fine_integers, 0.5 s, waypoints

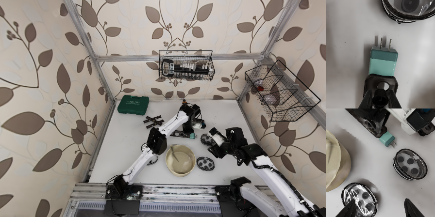R 211 -205 149, 48 36 -80, 60 -80 -1, 61. L 362 -86 54, 1 -12 -99, -100 -1 -1, 20. Camera -145 48 887, 66 4 -75, 1 -100 -4
21095,-20478,14919,-26581,-8798,-8814,6050,36194,-8635,5386,21773,-21473,1400,1973

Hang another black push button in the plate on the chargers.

21119,-20448,14911,-26551,-8879,-8818,5986,35876,-8506,4673,21814,-21482,1095,1654
